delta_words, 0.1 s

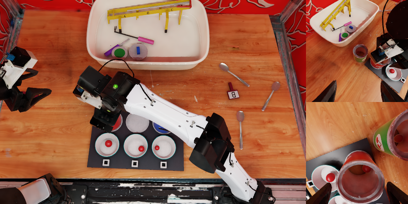R -121 754 265, -25 96 9, 39 1 92, 86. L -282 593 291, 59 64 49, 63 1 -78, 64. Camera 860, 3 93 37, 100 -3 0

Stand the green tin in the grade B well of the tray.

R right 10 up 50 away 15 tipaway 3 cw 7 tipleft 3 open 1 L right 0 open 1
